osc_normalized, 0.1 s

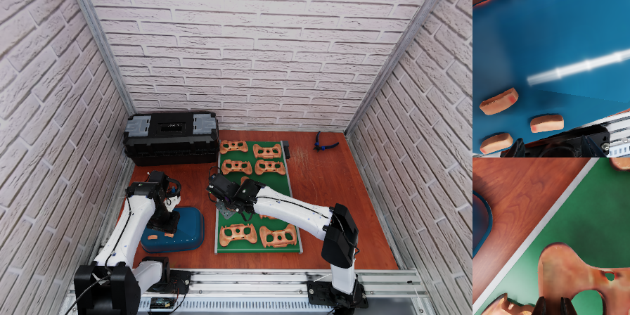R 252 94 136, 38 19 -90, 68 -72 14, 13. L 149 298 113, -5 -8 -100, -17 -98 9, 42. Camera -110 72 900, 60 1 -80, 6 -100 4

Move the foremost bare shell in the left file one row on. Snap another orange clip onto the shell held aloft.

[0.106, 0.027, -0.040, 0.043, -0.004, -0.156, 1.00, 0.000, 0.000, 0.000, -0.006, 0.001, -0.002, 0.11]
